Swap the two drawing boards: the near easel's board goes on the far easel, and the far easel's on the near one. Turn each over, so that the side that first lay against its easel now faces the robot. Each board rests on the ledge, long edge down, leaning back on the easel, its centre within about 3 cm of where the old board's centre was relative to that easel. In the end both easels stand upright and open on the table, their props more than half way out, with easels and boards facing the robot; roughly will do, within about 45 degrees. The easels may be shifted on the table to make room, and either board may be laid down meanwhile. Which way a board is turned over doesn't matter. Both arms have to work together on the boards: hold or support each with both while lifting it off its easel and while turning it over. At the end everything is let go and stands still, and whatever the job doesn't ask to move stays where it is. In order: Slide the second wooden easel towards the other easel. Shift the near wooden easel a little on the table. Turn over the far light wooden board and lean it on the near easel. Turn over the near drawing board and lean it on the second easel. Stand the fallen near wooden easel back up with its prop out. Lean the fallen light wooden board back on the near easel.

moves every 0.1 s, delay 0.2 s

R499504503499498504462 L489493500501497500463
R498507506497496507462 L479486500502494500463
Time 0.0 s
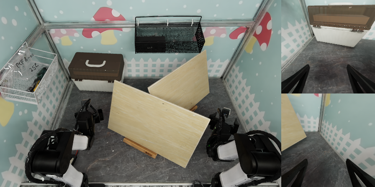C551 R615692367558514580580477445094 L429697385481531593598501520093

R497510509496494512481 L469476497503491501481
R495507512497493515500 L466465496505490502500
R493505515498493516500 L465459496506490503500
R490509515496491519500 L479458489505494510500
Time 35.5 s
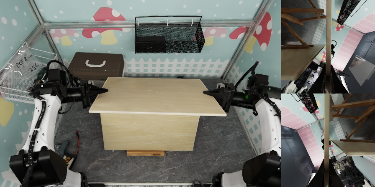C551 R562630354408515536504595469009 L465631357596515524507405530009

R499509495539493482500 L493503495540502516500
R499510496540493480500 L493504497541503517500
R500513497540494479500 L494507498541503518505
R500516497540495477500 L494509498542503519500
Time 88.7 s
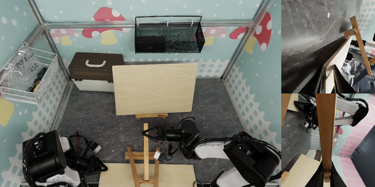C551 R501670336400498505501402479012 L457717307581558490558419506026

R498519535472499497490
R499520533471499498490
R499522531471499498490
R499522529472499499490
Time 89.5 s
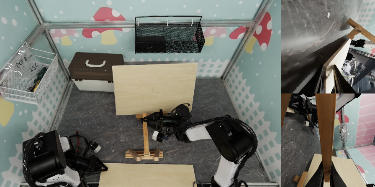C551 R501679355400502503499404529012 L457717307581558490558419506026

R501523518479502499490
R501520515482502499490
R501518514485502499490
R501520514485502499490
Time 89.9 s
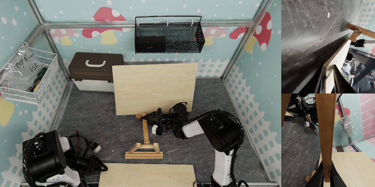C551 R501684359400502503499412548012 L457717307581558490558419506026

R501520513486502499490
R502520512487502499490
R501516510490502499490
R501515510491502499490
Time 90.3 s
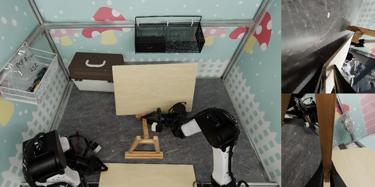C551 R500687362400502502499418557012 L457717307581558490558419506026

R502516511491502499490
R502518511490502498490
R502518510492503498490
R502515508493503498490
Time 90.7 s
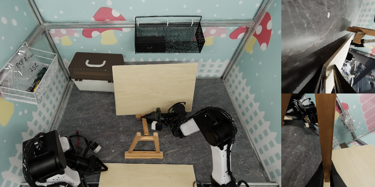C551 R500689363400502501500421561012 L457717307581558490558419506026

R502513507495502498490
R502513507495502498490
R502513507496502498490
R502514507496503498490
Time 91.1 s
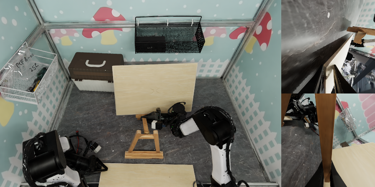C551 R500689363400502501499422563012 L457717307581558490558419506026

R502512506496503498490
R501508504497502499490
R500504502
R500503502
